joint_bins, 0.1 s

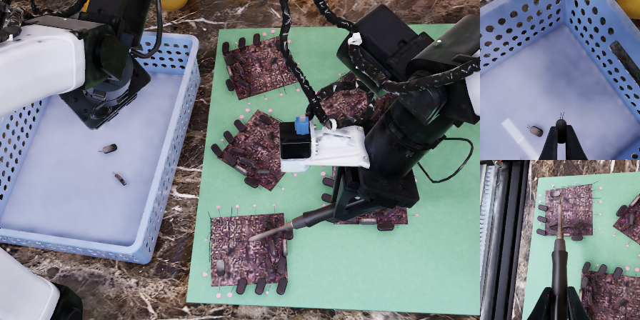R joints 44 93 63 -49 -29 -45, 167 -23 107, -24 47 -85, 97 9 -22, 15. L joints -14 91 53 -33 -27 -56, 336 303 82, 37 37 -85, 74 -67 3, 9. Camera -121 -3 736, 48 14 -87, 7 -99 -12

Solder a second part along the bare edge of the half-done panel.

127 130 130 129 128 129 0 116 116 121 122 130 129 13
